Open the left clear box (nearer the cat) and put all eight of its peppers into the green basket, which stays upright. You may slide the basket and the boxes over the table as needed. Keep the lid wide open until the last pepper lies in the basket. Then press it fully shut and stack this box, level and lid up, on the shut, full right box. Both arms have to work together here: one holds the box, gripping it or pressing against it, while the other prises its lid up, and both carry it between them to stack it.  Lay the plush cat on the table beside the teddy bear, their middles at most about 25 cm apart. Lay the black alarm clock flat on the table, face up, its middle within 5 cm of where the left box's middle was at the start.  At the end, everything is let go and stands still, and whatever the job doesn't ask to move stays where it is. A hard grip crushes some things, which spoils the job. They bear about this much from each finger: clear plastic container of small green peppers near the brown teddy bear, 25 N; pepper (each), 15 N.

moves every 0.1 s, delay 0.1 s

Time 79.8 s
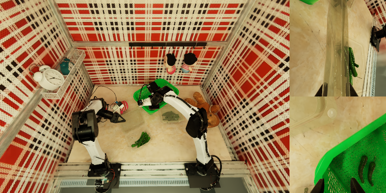C550 R507685372471594519484475596037 L463689348585552491536431437027

R475501406485483499500
R476506406485482498500
R480509415487484497500
R484510425488486497500
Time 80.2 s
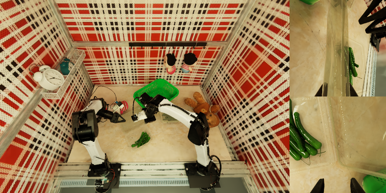C550 R498689343473596499464491593037 L463689348585552491536431437027

R491505446491490499500
R495500462494493500500
R499497478496497501500
R501494486
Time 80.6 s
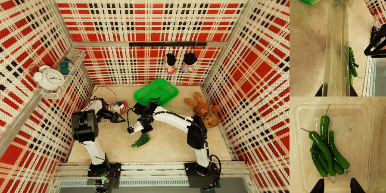C550 R493693328477597488454500589037 L463689348585552491536431437027

R502494489
R502494490
R502494491
R501493491
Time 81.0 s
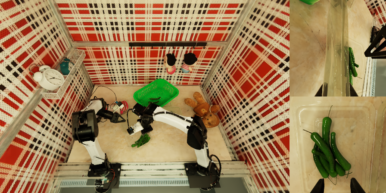C550 R493693327478597487453501588037 L463689348585552491536431437027

R501493492
R500493494
R500496497
hold
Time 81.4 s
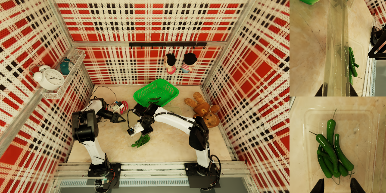C550 R493691325476596487453501588037 L463689348585552491536431437027

R500502500
R500502500
R500502501
R500502501
R500502501
R500502501
R500502501
R500502501
R500502501
R502505504505490496495
R505508507509480492495
R502511509512469488495
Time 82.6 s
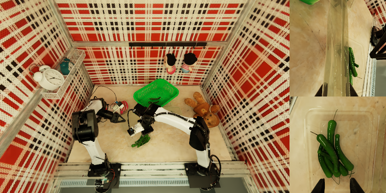C550 R494691325477596487450500587034 L463689348585552491536431437027

R498515510514462485495
R494517508513463486495
R494517505511465486500
R499520504508476489500
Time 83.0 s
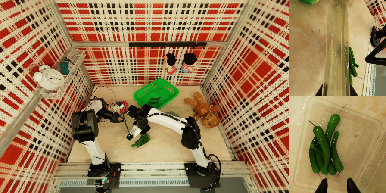C550 R490694327489599493425496566028 L463689348585552491536431437027

R504524504505485492500
R508528504503492494500
R507531504502496496500
R503530505502497498500
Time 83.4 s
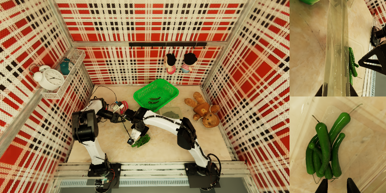C550 R490700326496600495416499554028 L463689348585552491536431437027

R500528506503498499500
R499525507503498499500
R499525506503499499500
R500525505502499498500
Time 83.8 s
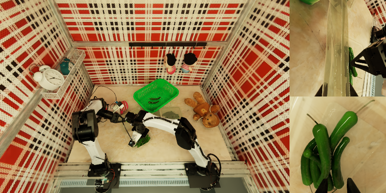C550 R490707326496600495415499553028 L463689348585552491536431437027

R502526504502499497500
R502526504501499497500
R503526504501499497500
R504525503501499497500
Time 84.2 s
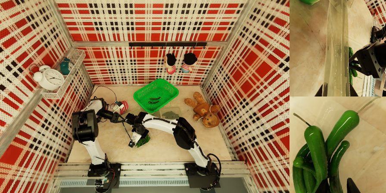C550 R490711326496600496415498553028 L463689348585552491536431437027

R505525502501499497500
R505521502501499496500
R505517502501499496500
R505514502501499496495
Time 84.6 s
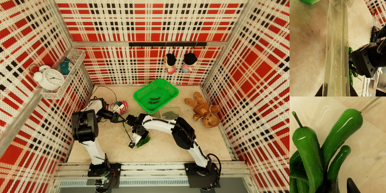C550 R490715327495600496415498553028 L463689348585552491536431437027

R505512501501499496495
R505512501500499496495
R506512502500499496495
R505511501500499496495
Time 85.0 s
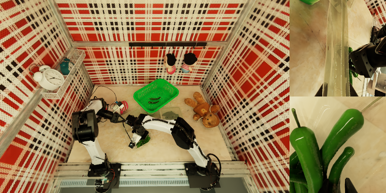C550 R490716327495600497415498553021 L463689348585552491536431437027

R505510501500499496495
R504508500500499497495
R503505500500499498495
R503505500500499498495
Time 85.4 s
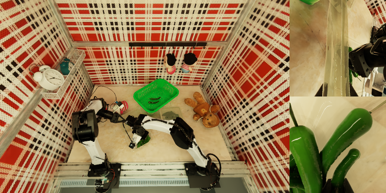C550 R490717327497600497415499552015 L463689348585552491536431437027

R503505500500500498495
R504503499499500498495
R505501498499500498508
R505489497498501497500
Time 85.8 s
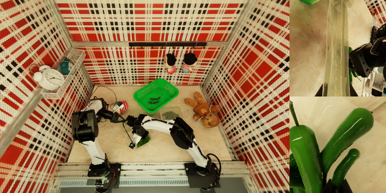C550 R491717327497600497415499552013 L463689348585552491536431437027

R506477496498501497500
R504455495496505499500
R500433495496509503500
R499425498495516508500
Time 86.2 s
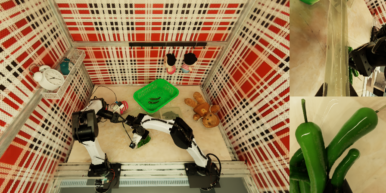C550 R492714327502600495415504553013 L463689348585552491536431437027

R503427498494522511500
R509437496493522510500
R508440499495520511500
R502449500497514511500
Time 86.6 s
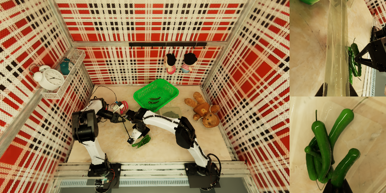C550 R493702327499600491424505565013 L463689348585552491536431437027

R498457498499509511500
R496463498500506510500
R496465498500504510500
R496466499500504509500
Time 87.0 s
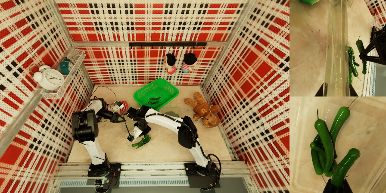C550 R494699327497599490429505570013 L463689348585552491536431437027

R496466499501503509500
R496468500501503509500
R497475501501502507500
R498485501501501504500
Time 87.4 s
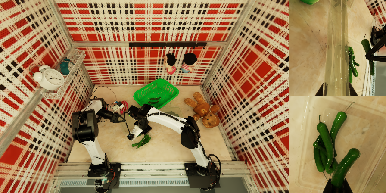C550 R493693326491599490430501572013 L463689348585552491536431437027

R499497501
R500504500
R500505500
R500505500
R500505500
R500505500
R500504500
R500504500
R500504500
R500504501
R503501508501502500500
R506498514502504501500
R514489531505510504500
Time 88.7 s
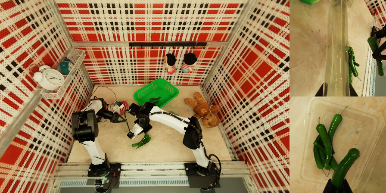C550 R493689327487599490431498573013 L463689348585552491536431437027

R521480546508515507500
R530469565512521510500
R534457576516524513500
R534454584519525514500
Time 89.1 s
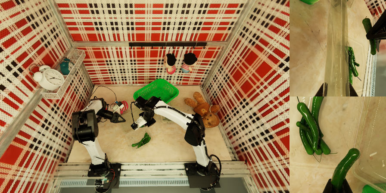C550 R501687341483598497445493583013 L463689348585552491536431437027

R531457587520525514500
R525465592522523514500
R521471595523522513500
R516484598524520512500
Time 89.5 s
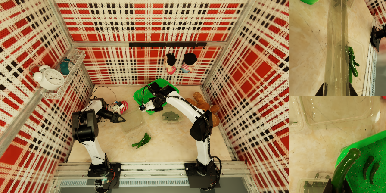C550 R513678368474595518470474592013 L463689348585552491536431437027

R512496601523519510500
R508511602522517509500
R505516603522516509500
R501523591521513508500
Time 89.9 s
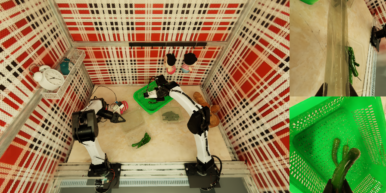C550 R519681396472587540491456589013 L463689348585552491536431437027

R497528581520511508500
R493536561516507506500
R490540550514505505500
R490542538511503504500
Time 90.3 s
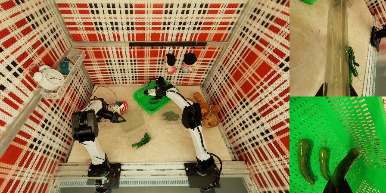C550 R519697416473582551500447585013 L463689348585552491536431437027

R492545532509503503500
R494537525507502503500
R497529520506502502500
R498513515506502502524
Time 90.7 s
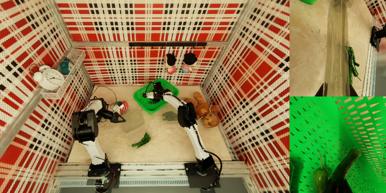C550 R517712423473580554502444583013 L463689348585552491536431437027

R499504511505502502524
R500505506502502501514
R502509501
R502503499
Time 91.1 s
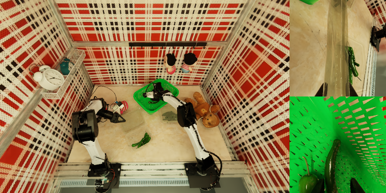C550 R517712426472577558503441580037 L463689348585552491536431437027

R503498497499501499500
R505480491
R507463486498501499500
R508437477497501500500
R506413472499500502500
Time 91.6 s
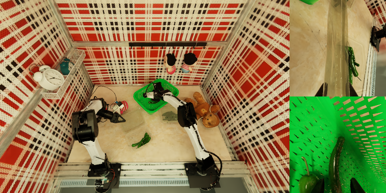C550 R518711423473580554502444583037 L463689348585552491536431437027

R497407457498498503500
R488413442496496504500
R478438424490492504500
R472466410485490502500
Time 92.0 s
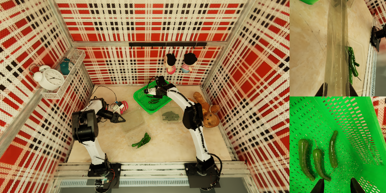C550 R519688411472582551502448585037 L463689348585552491536431437027

R472487405482488500500
R475495406481488499500
R476494409482488499500
R477491411484488500500
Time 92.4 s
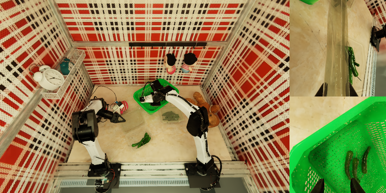C550 R510686382469590530488466593037 L463689348585552491536431437027

R477493410485487500500
R477496409485485499500
R477501412485484498500
R478505414485484497500
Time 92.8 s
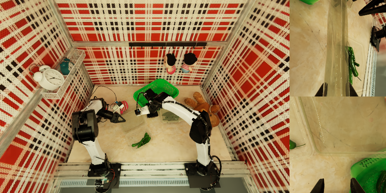C550 R502687354470595509472483595037 L463689348585552491536431437027

R482506423487486496500
R486505432489487497500
R490500452492491499500
R494499466494494500500
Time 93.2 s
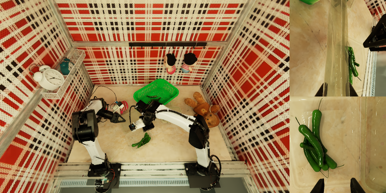C550 R495692331476597491456497590037 L463689348585552491536431437027

R498495482497498501500
R500495489
R500495492
R500494493
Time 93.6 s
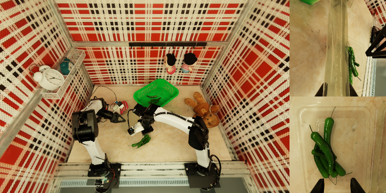C550 R494693326477597488454500589037 L463689348585552491536431437027

R500493493
R500493493
R499493494
R498492496
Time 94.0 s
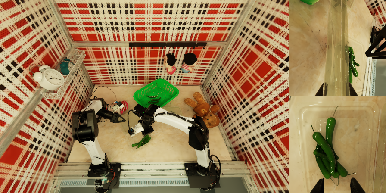C550 R494693325478597487454501589037 L463689348585552491536431437027

R499494498
R500497500
hold
hold
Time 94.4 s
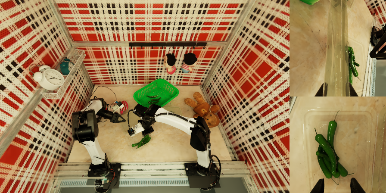C550 R494691324476596487453500588037 L463689348585552491536431437027

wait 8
R500503498501492499495
R500504496502484499495
R499507493503474498495
R497510490503467497495
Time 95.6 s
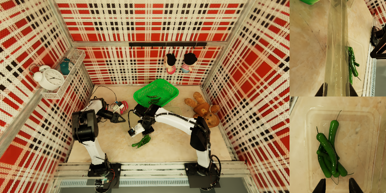C550 R495691324477596487447499585032 L463689348585552491536431437027

R494513488503462496495
R494516486503460495495
R494516487503464495500
R494515489503468496500
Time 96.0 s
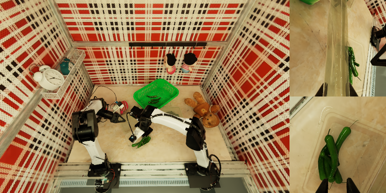C550 R492693320483597482422498563026 L463689348585552491536431437027

R497519493503478496500
R499525497502486496500
R502531500502493496500
R502536501501496496500
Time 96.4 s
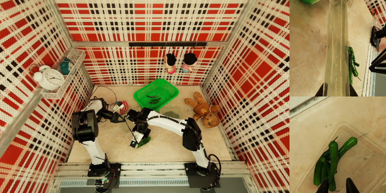C550 R491696317487597481411497546026 L463689348585552491536431437027

R501538501501497496500
R498535501501497497500
R498533501502498498500
R499533500501498498500
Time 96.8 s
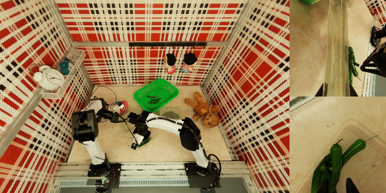C550 R491704317489597480410499544026 L463689348585552491536431437027

R499531500501498497500
R499528501501498497500
R499524500501498497500
R501522499501498497500
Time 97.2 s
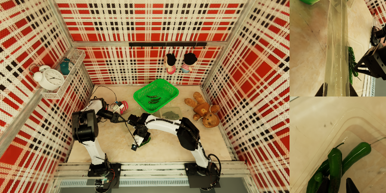C550 R491710317489597481410498544026 L463689348585552491536431437027

R501518499501498497495
R502515498501498497495
R502513499501498496495
R503513499500498496495
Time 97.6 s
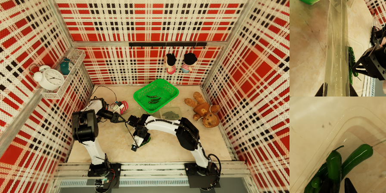C550 R491711317488597481410498544021 L463689348585552491536431437027

R503512499500498496495
R503512499500498496495
R503511500500499496495
R502506500501499497495
